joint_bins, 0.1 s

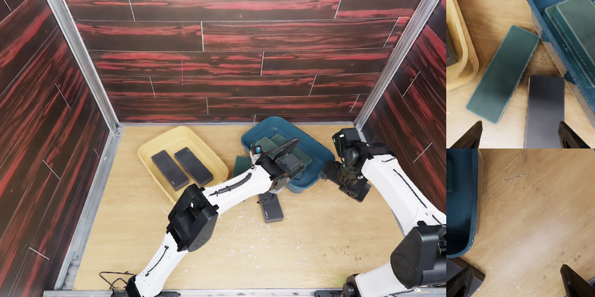R joints 5 87 77 -70 11 46, 303 -307 166, 19 -17 -97, -67 -74 0, 92. L joints -55 131 117 -61 -34 -64, 369 -51 116, 58 14 -80, 24 -97 0, 77. Camera -123 70 896, 63 0 -78, -1 -100 0

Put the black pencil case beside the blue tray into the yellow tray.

128 128 128 128 128 128 248 126 130 129 129 127 128 208
